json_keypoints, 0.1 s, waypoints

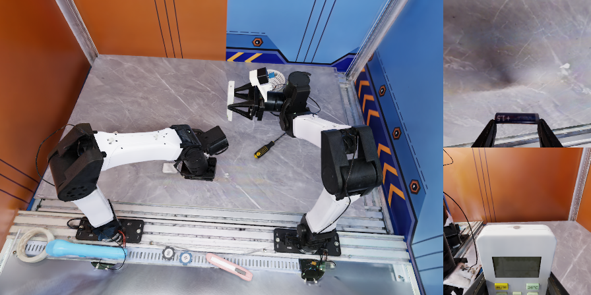R 346 -53 253, 0 100 -1, 100 0 -2, 52. L 178 28 60, 6 -12 -99, -7 -99 12, 42. Camera -162 -40 842, 50 2 -86, 6 -100 1
{"right": {"points": [345.9, -172.8, 253.2, 310.1, -52.7, 253.1, 382.3, -52.9, 251.9]}, "left": {"points": [170.3, 42.7, 178.4, 175.6, -2.9, 63.3, 180.0, 58.6, 55.9]}}

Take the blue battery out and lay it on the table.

{"right": {"points": [344.6, -172.8, 252.8, 329.5, -52.7, 252.0, 360.9, -52.9, 251.8]}, "left": {"points": [162.1, 43.5, 162.3, 160.9, 12.8, 42.7, 161.4, 71.2, 41.9]}}
